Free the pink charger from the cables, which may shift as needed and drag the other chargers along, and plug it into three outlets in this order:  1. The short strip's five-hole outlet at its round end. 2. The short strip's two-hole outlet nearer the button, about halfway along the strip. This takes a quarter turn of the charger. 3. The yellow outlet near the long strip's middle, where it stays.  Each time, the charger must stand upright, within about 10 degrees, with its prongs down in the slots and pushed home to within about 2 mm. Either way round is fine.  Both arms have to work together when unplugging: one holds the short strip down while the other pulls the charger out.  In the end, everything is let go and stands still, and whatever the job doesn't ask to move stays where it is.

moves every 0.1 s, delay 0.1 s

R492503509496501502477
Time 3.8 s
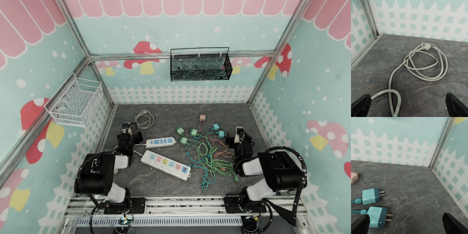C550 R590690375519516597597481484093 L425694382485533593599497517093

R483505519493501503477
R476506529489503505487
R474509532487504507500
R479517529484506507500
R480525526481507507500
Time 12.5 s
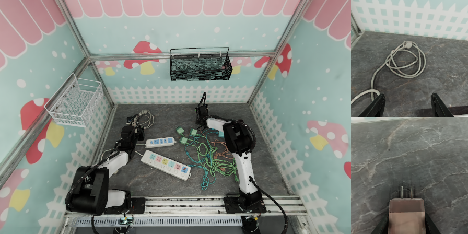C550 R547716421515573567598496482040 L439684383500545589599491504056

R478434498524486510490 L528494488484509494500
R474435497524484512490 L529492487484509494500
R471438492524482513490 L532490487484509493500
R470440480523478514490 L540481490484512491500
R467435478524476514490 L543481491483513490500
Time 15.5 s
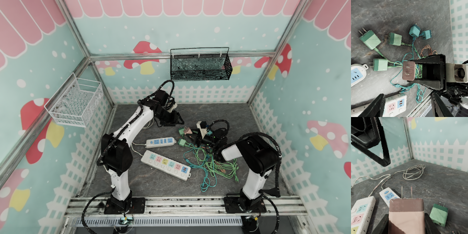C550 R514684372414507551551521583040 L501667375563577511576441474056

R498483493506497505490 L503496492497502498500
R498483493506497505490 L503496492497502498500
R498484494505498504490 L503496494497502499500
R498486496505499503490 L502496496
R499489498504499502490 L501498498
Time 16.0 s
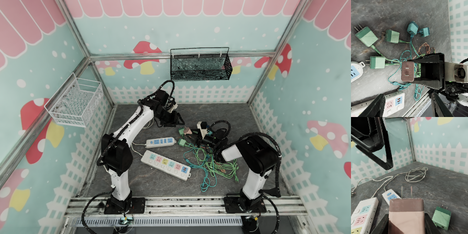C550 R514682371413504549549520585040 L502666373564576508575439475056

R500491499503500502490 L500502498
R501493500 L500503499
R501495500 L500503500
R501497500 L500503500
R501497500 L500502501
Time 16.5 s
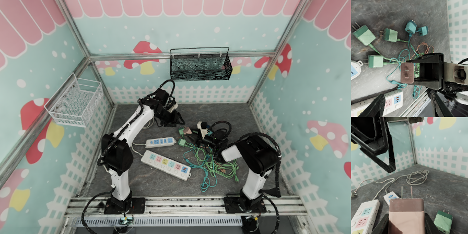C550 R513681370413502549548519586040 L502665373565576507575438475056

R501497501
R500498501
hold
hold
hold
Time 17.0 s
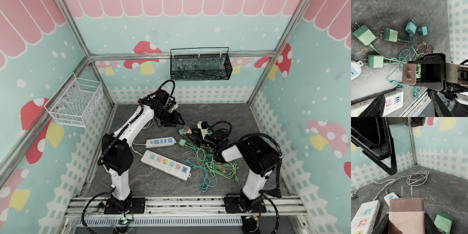C550 R513680370413501549548519586040 L502665373565576507575439475056

L509510502
R500500500 L516517504501500501500
L518521505
L517522507
L512518510501497501500
L509514511502496501500
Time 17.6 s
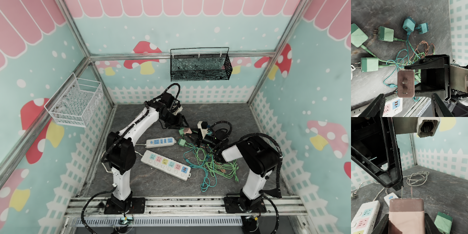C550 R513679370413501549548518586040 L508671372565576504574439472056

L508512510502496501500
L506511508502496501500
L506511507501497501500
L503509507501497501500
L502509507501497501500
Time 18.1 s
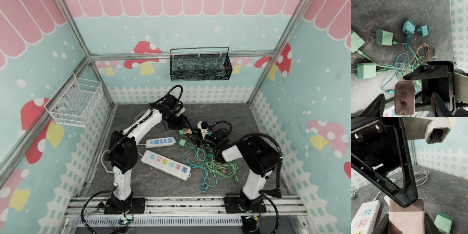C550 R513680370413501549548519586040 L512674373565576505574439472056

L503509506501496501500
L503509505501497501500
L503508505501497502500
L501506505501497501500
L499505506500497501500
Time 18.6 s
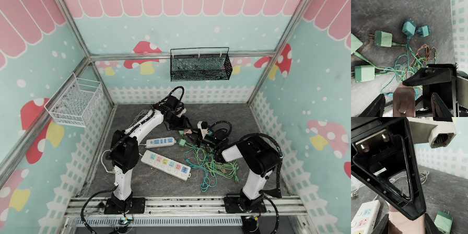C550 R513680370413501549548519586040 L513677374565576506574439472056

L498503505500497501500
L498503505500497501500
L498502505501497501500
L498502505501497501500
L498502503
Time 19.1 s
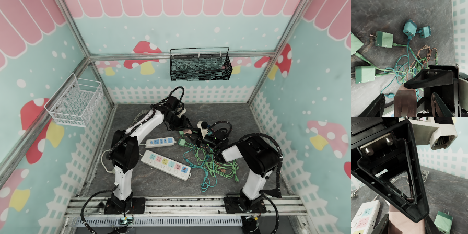C550 R513680370413501549548519586040 L514677374564576506575439473056

L498502502
hold
hold
hold
hold
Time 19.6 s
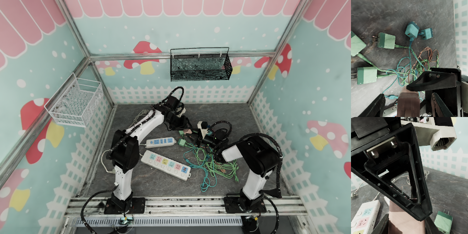C550 R513680370413501549548519586040 L513678375564577508576440474056

hold
L500499499500500500460
L500499499500500500460
L500498499500500500464
L499500500500500501475
L498500500500500501475
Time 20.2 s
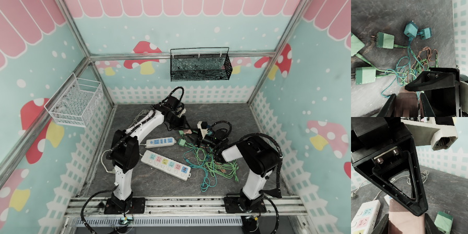C550 R513680370413501549548519586040 L514678375564576507575439473026

L499499500500500501475
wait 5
R501499499501500500521
R503499498501500500521
R511500494500500500519
R518502490 L502499500
R524503485498500500500 L503497500500501497490
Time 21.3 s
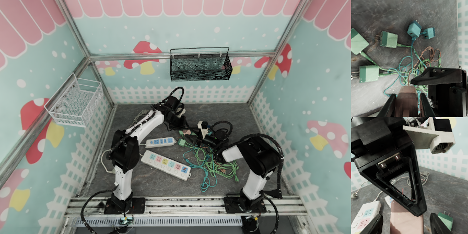C550 R514678369413500549548519586060 L513678375562578508577442474026

R527503484496499501500 L504498500500500496490
R522500484490498504500 L505498501501498493490
R517499485485497506500 L505498502501495490490
R511499486479497508500 L504498502500491486490
R508502487474497509500 L504489504502487482490
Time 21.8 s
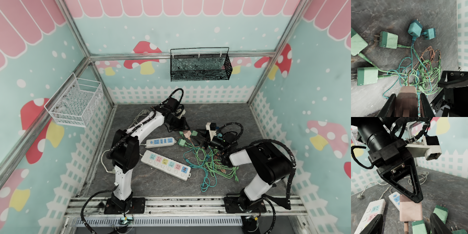C550 R523675365413498549547525585060 L513682375563577508576440477026

R507506488470497509500 L506479508505485478490
R507509489468497509500 L508474510506484476490
R508510490467497509500 L510473513507483475490
R508510490466497509500 L510474514507483474490
R508511491466497509500 L509474514507483474490
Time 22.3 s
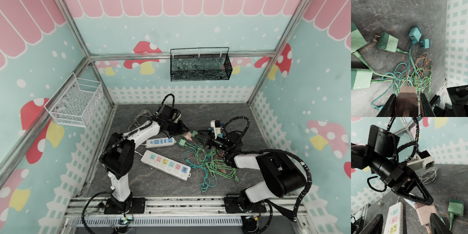C550 R525669361411498546539551577060 L513685375573566520568427492026

R507512492466497509500 L509471515508483474490
R507516498466497509500 L509468516509482474490
R507519504466497509500 L507466517510481474490
R508520512467497510500 L507465516510480474490
R507520518468497510500 L507463514511481474490
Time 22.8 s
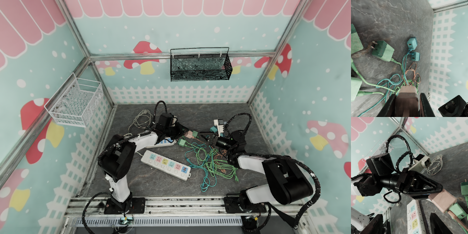C550 R528668360410501544529577557060 L513688377579550536552415505026

R507520521469497510500 L506462514511481473490
R506517520471497511500 L505462515511480473490
R506514520472497511500 L503465515511480473490
R506514520472496511500 L503469515510479473490
R506514520473496511500 L501474513509480474490
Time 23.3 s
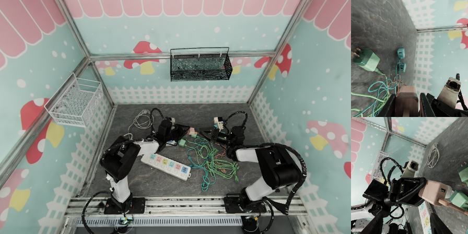C550 R531673368409504542516595527060 L516685380578530555530405510026

R505514519475497511500 L499475512508481475490
R503513512481497507500 L496472510508485480490
R499511510485498506500 L495470508508488482490
R496510509488498504500 L494471506508490485490
R495512511489499503500 L496476504508491486490
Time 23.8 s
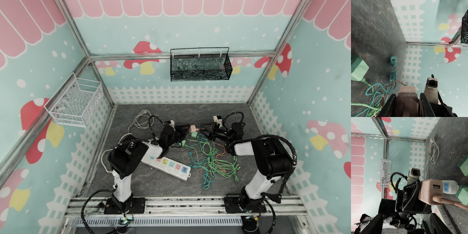C550 R532674374408503539505600505060 L517684383572517567513401511026

R496513508490499502500 L496481502506493489490
R495513506492499501500 L496483501506495491490
R492513505494499501500 L495482500506496492490
R491513506495499500500 L495483500506496492490
R491513506495500500500 L496484499505497493490
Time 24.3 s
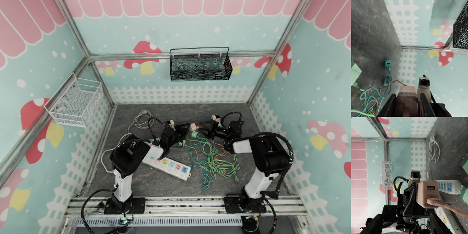C550 R530675376407502538502600499060 L517682384569512571507401510026

R494512506496500500500 L497485499505498493490
R497513506496501499500 L499485500505499495490
R499513505496501499500 L500487500504499496490
R500513505497501499500 L500491500503500497490
R500513504497501499500 L500494500
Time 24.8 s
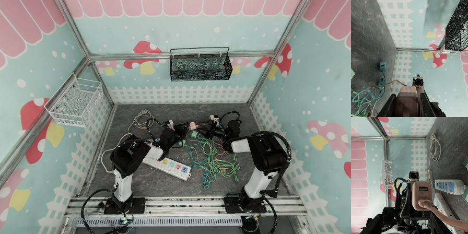C550 R528674377407502537501600498060 L516679384568506573502400507026

R499513504496501499500 L500498500
R500511503497501499500
R500506502 L500503500
R500504501 L500503499
R500503501 L500504500
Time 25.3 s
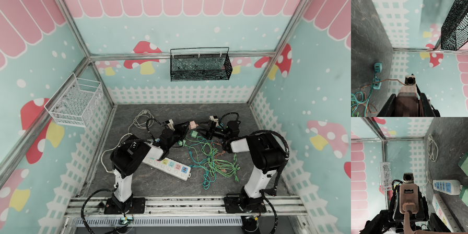C550 R528677377407503538502600496060 L516678384568503573500400505026

R500502500 L500503500
L500503500
L500503500
L500503500
L500503500
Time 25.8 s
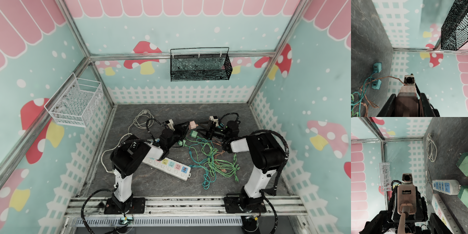C550 R528678378407504538502600495060 L516678384568503573500400505026

L500503500
R495500503 L500502500
R490500506502500499500 L500500500500500500490
R487500508
R488502509
R491503508501501499500
R494503507
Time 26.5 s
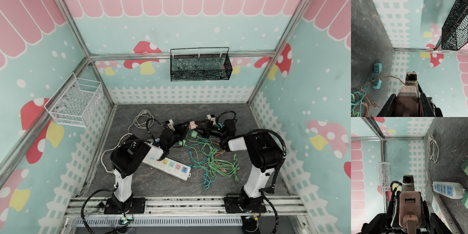C550 R524677380407504537503600497060 L516678384568504573500400505026

R494503506
R493502506500501499500
R492502506
R492502505500500499500
R494503502
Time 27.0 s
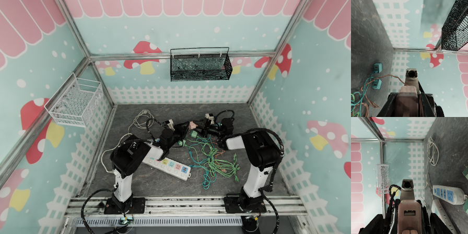C550 R522678382408505539504600498060 L516678384568504574500400505026

R496503500
R498502499 L501499499
R498502499 L501499499
R498502499 L501499499
R498502499 L501498499
R498502499 L501499499
R498501499 L501498499
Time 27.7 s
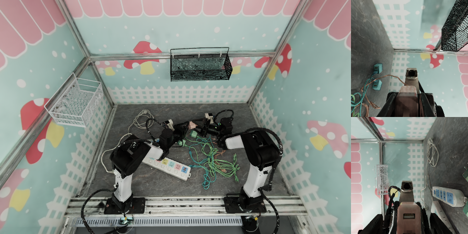C550 R521678383408505539505600499060 L515678384567504574500400505026

L501498499
L501498499
L501498499
L501498499
L501498499
L501498499
R500500499500500500460 L501498499
R500500500500500500460 L501498499
R500500500500500500460 L501498499
R500499499501500500474
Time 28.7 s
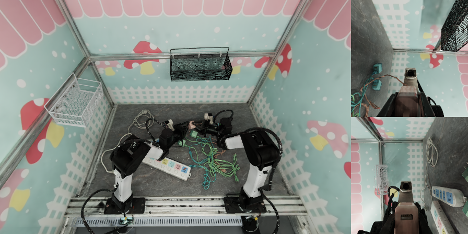C550 R521678383408505539505600498026 L515678384567504574500400505026

R500499499501500500475
R500499499501500500475
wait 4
L499500498500500500519
L498499496500500500519
L491500489500500500517
R502500501 L481500486
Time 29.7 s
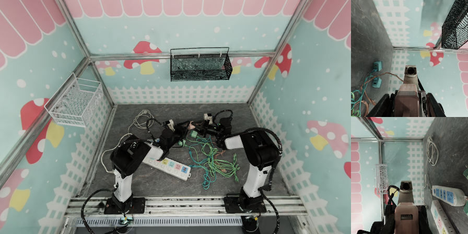C550 R520678382408505538505600498026 L516678382569504572500400505043

R502500502503499498490 L469498484501498502500
R499501501505497497490 L464495484502499503500
R493503499509493494490 L460498490504503507500
R487503499513490492490 L458502498504506511500
R484504500516487490490 L459509503504510516500
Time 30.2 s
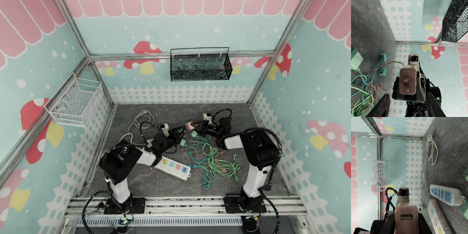C550 R519679382407507535509600504026 L507678374573506568504400504043

R481506497518485488490 L461517502503513520500
R480508495518484487490 L463524499502516523500
R480510494518484486490 L464528496500518525500
R480512493518483486490 L465528496500519525500
R481514493518483486490 L466523497501519524500
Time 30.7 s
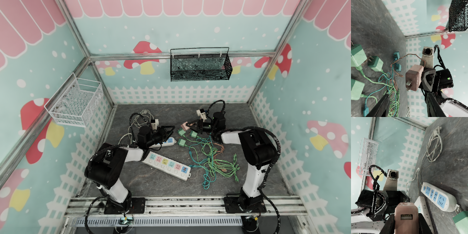C550 R511679382403514521520593530026 L491680375581518556524403496043

R482514492518483486490 L466522497501520523500
R482514491517483486490 L464525494500520524500
R482514490517482486490 L463527492499520524500
R482514489517482486490 L462529489498519523500
R483514489517482486490 L463536487496519523500
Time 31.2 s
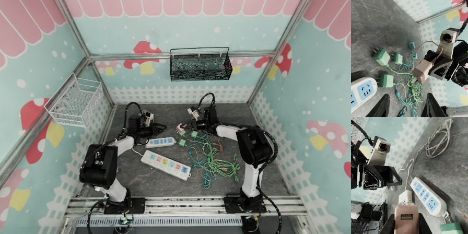C550 R503682381404527507526578557026 L478681378585535540545413479043

R484515488516483485490 L463543484493518522500
R485514489517483485490 L466547482492517521500
R486514490516484485490 L468546480492516519500
R486514490516484485490 L470545480493514517500
R487515490516484485490 L470545483493513517500
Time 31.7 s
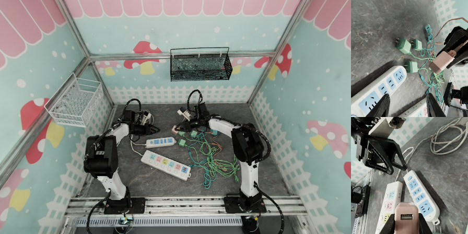C550 R495685379409542496523557579026 L467690378581553524558426466043

R487514489516484485490 L473540485493510515500
R488513489515484485490 L476534486494508514500
R488512490515485485490 L481526486493505510500
R489512491516485485490 L485519487493503508500
R492515491516485485490 L487516490492501506500
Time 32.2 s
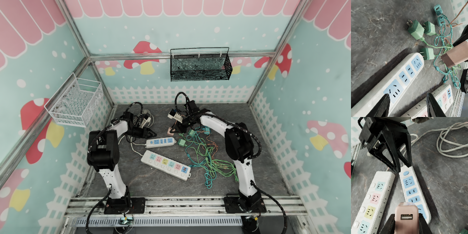C550 R487688378419558491513532594026 L461699377577562517562434457043

R494518492515485485490 L489514490491500505500
R499515494509490488490 L490514491491499505500
R503516495507492489490 L490514491490499504500
R505515495505493491490 L490514490490498504500
R504513496505493492490 L491512491491498503500
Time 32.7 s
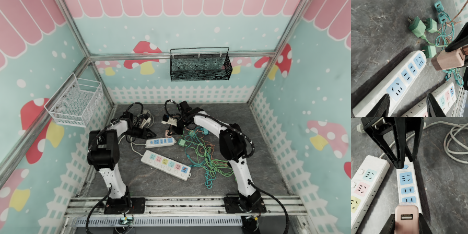C550 R484693377429570492500512599026 L460700376576564515563436456043

R502512496505494493490 L494508491493499502500
R501511495504494493490 L498504493495500501500
R501511496504494493490 L500502495497500501500
R502511496503495493490 L501500498
R502509496501496495490
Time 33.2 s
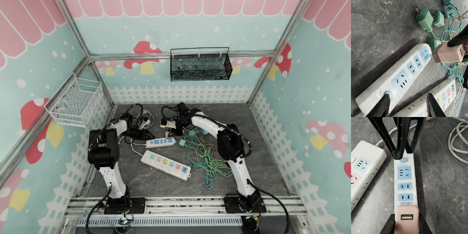C550 R484697377435576494492502600026 L458703374574567511565434462043

R503506495499498496490
R503503496498499498490
R502501495497500498490
R502501495496500498490
R502501495496501498490
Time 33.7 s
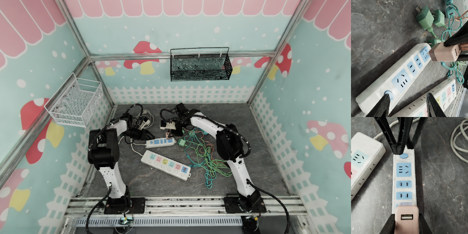C550 R484699377438578494490499599026 L458703374573567511565435462043

R501501496497501499490
R501501496
R501501497
R501501498
R501500498
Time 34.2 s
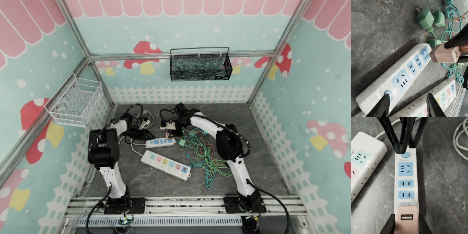C550 R484699376438579493489500599026 L458703374573567511566434463043

hold
R501500496500500501490 L500499500501500499460
R502500494501499502490 L500499500500500499460
R502498493502498503490 L500499499500500499478
R501489495505497505490
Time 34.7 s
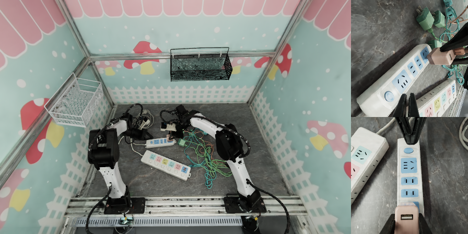C550 R485702375439579492490503599026 L458703374573567512566435462000

R501491496504498504490
R500493496503498503490
R500495497502498502490
R500497497502498502490
R500498497
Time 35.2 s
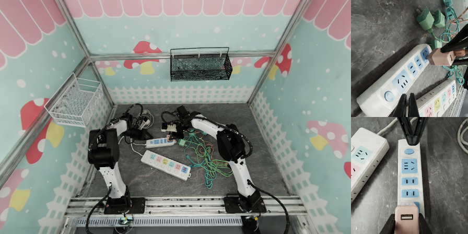C550 R485702374437578493490500599026 L458703374573567512566435462000

R500499498
R500497500502499502490
R499496501503499502490
R499496501503499502490
R499494501502498502490
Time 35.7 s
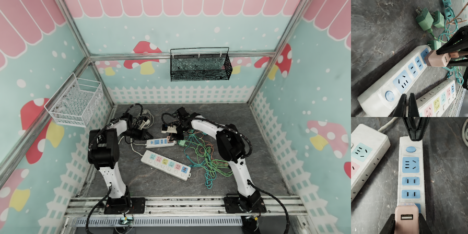C550 R486704373438578493489501599026 L458703374574566512565434462000

R500494501502498502490
R500494501502499502490
R500494501502499502490
R500494501
R500494501
R500494501
R500494500
R499495500
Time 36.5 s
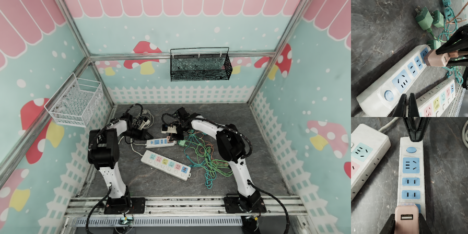C550 R485704373437578493488500599026 L458703374574566512565434462000

R499495500
R499495500
R499495501
R499496500
R499496500
R499496500
R499498501
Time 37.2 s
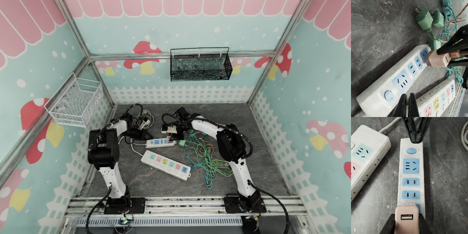C550 R485703373437577493488499599026 L458702374574566512565434462000

R500499501
hold
R500503500 L513507502
R501506499500501499490 L526514503
R501507499 L528515504
R502510499499501498490 L528518507
